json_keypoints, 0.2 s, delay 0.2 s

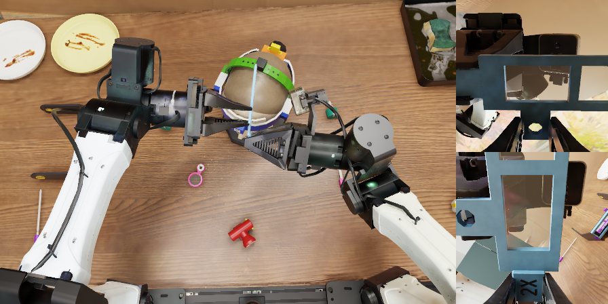R 263 2 284, 17 99 1, 54 -9 -84, 19. L 288 18 336, -9 -99 -12, 83 -15 55, 20. Camera 36 34 888, 33 1 -94, -3 -100 -3
{"right": {"points": [242.6, -116.4, 282.8, 252.3, 3.5, 300.2, 273.6, 0.2, 267.5]}, "left": {"points": [299.0, 136.5, 351.1, 304.2, 15.0, 347.2, 271.3, 20.9, 325.5]}}

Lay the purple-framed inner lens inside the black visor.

{"right": {"points": [241.3, -116.6, 282.6, 256.3, 2.5, 291.9, 267.2, 0.7, 275.3]}, "left": {"points": [299.7, 136.3, 349.8, 310.8, 13.8, 348.5, 266.0, 22.0, 319.4]}}
